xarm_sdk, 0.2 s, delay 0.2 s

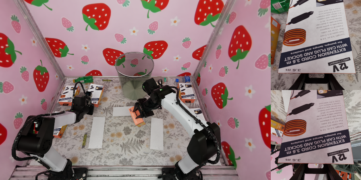R 262 -65 215, -2 59 -81, -88 -39 -26, 38. L 414 261 63, 71 -2 -70, -15 -98 -13, 38. Camera -116 -57 885, 63 0 -77, -1 -100 0
right.set_servo_cartesian([262.2, -64.7, 214.6, -161.9, 32.1, -56.1])
right.set_gripper_position(341)
left.set_servo_cartesian([413.9, 260.6, 62.6, -169.4, -44.5, -16.1])
left.set_gripper_position(342)

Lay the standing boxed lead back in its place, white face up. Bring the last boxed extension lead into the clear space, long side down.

right.set_servo_cartesian([335.7, -138.3, 211.0, -153.0, -1.5, -38.8])
right.set_gripper_position(229)
left.set_servo_cartesian([379.8, 182.7, 115.3, -125.4, -41.7, -62.9])
left.set_gripper_position(232)
